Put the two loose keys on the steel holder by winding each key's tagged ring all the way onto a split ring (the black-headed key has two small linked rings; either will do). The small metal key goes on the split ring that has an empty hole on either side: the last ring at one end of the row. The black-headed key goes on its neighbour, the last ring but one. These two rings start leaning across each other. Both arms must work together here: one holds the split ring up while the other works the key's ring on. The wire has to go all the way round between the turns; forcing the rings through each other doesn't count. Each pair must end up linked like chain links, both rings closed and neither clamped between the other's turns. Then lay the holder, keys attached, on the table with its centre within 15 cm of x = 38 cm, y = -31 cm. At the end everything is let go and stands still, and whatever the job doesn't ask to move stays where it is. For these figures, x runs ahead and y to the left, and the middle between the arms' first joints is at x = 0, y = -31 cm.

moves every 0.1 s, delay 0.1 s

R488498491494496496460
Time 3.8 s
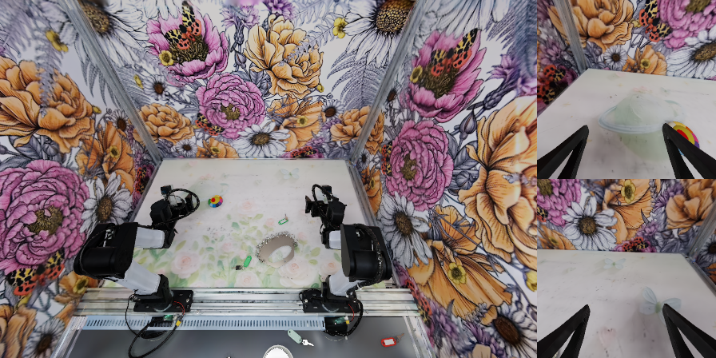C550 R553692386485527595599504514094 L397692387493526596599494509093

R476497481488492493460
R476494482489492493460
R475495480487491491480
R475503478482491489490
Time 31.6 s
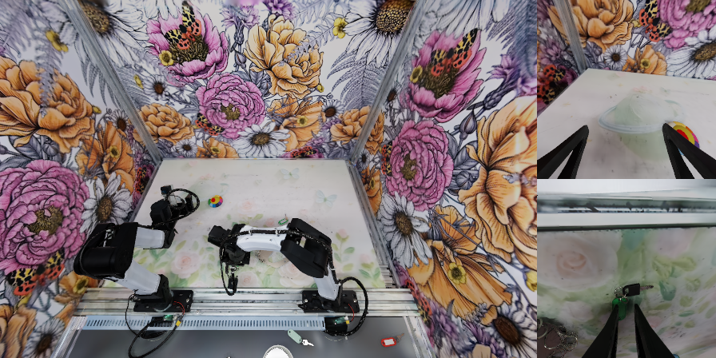C550 R464715321486599501401485503020 L397692387493526596599494509093

R503506499
R502505499
R501502500
hold
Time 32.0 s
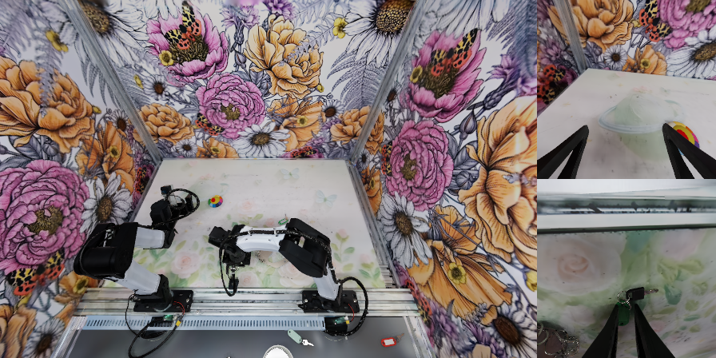C550 R465717321487599501401487503020 L397692387493526596599494509093

hold
R501499500
R500496500
R501494500
R500492500
R500492500500500499492
R500491500500500499492
R498492501501499496495
R497492501501497492500
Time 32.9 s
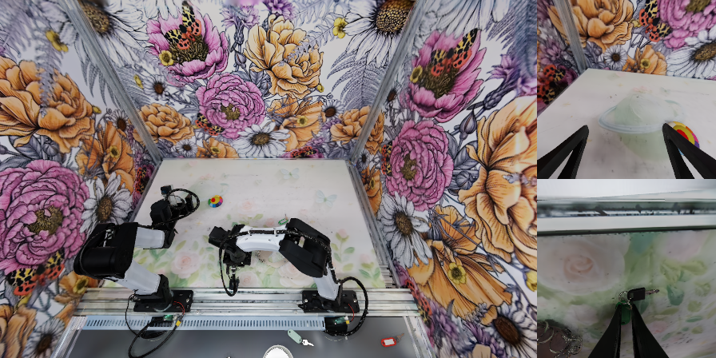C550 R466716320489599500401489503013 L397692387493526596599494509093

R496493501501496488500
R500493500501496485500
R504493500501496484500
R507493499501495483500
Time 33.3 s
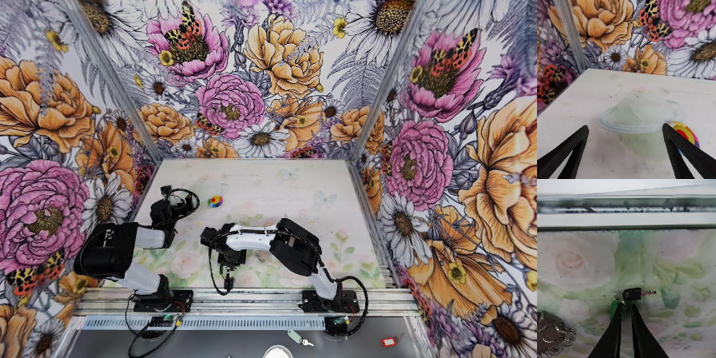C550 R462716321499600501400499501013 L397692387493526596599494509093

R509493499501495482500
R509493499501495482500
R510493499501494481500
R511493499500494481500
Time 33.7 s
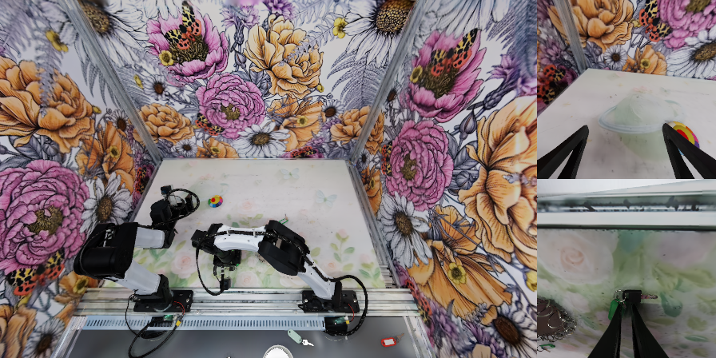C550 R461717321514599502401514498013 L397692387493526596599494509093

R511493499500494481500
R512492499500494481500
R513491499500496485500
R513491498499497489500
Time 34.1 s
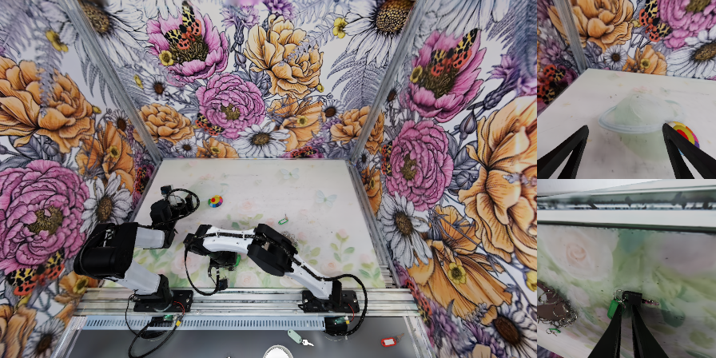C550 R461717321528596503404528494013 L397692387493526596599494509093

R513491498499498492500
R510492499499498495500
R507492500499498496500
R506492500499498497500
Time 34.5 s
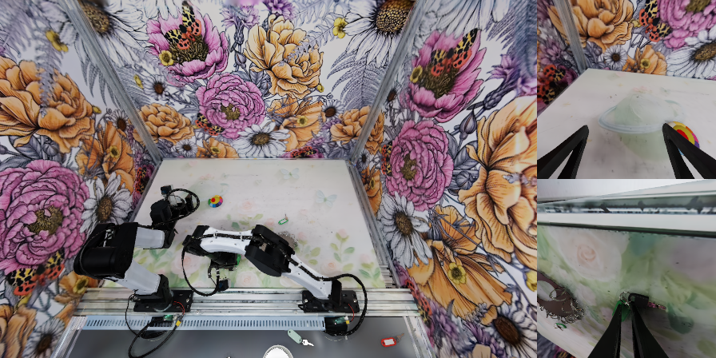C550 R463717320533594503406533494013 L397692387493526596599494509093

R504493500499498498500
R503496500
R502497500
hold
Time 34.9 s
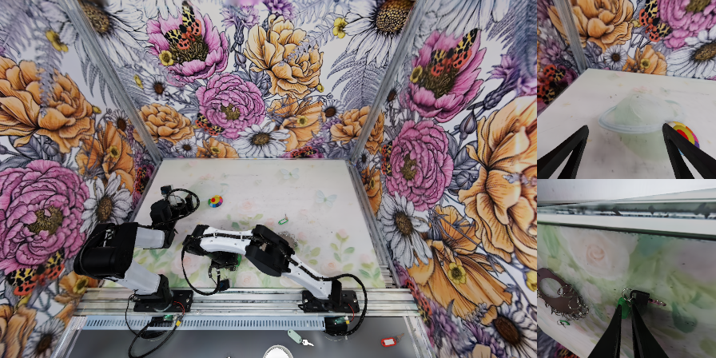C550 R464716320535594503407535492013 L397692387493526596599494509093

hold
hold
R498499500
R498499500
R498499500
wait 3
R498500500
R497501499
R497501499
R498503499
